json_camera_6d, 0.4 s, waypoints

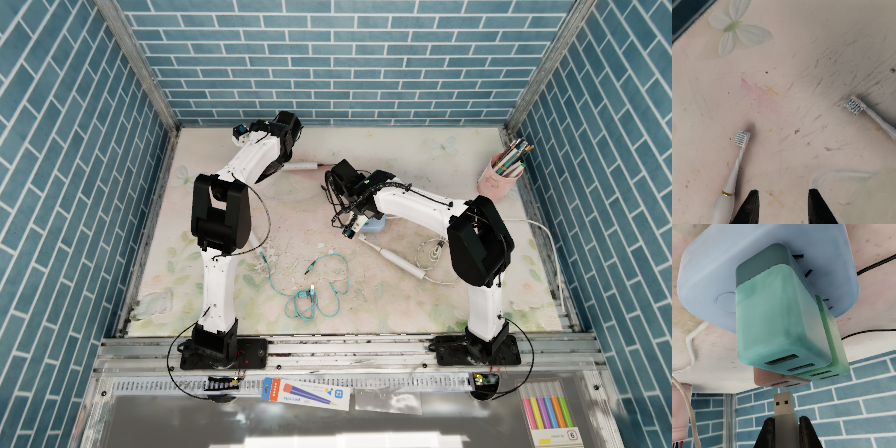R 105 -73 983, 26 -14 96, -83 -54 15, 14. L -236 -142 1011, -56 16 81, 64 -54 55, 30. Camera 930, 1 -49 -87
{"right": {"position": [0.105, -0.073, 0.983], "rotation": [-0.498, 0.829, 0.256, -0.826, -0.543, 0.150], "gripper": 0.014}, "left": {"position": [-0.236, -0.142, 1.011], "rotation": [-0.524, -0.827, -0.202, 0.637, -0.538, 0.552], "gripper": 0.030}}

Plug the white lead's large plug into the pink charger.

{"right": {"position": [0.107, -0.071, 0.979], "rotation": [-0.514, 0.815, 0.268, -0.819, -0.559, 0.129], "gripper": 0.000}, "left": {"position": [-0.235, -0.142, 1.013], "rotation": [-0.527, -0.827, -0.198, 0.635, -0.538, 0.554], "gripper": 0.030}}
